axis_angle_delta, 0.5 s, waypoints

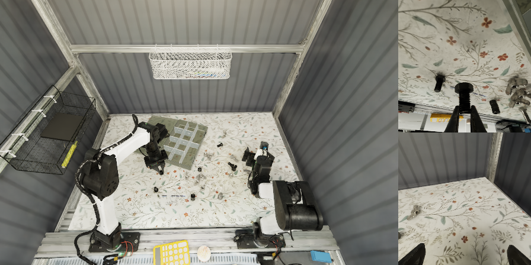R 371 -353 110, 94 -24 -26, -25 -97 -4, 94. L 283 132 93, -27 -13 -95, 42 -91 1, 13. Camera -124 -50 874, 63 -1 -77, -2 -100 -1

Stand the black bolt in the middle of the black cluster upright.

right position: 0.0 0.0 0.0; rotation: 0.48 -0.83 -0.29 0.1
left position: -1.4 3.0 -5.0; rotation: -0.34 0.69 0.64 10.7; gripper: 0.0
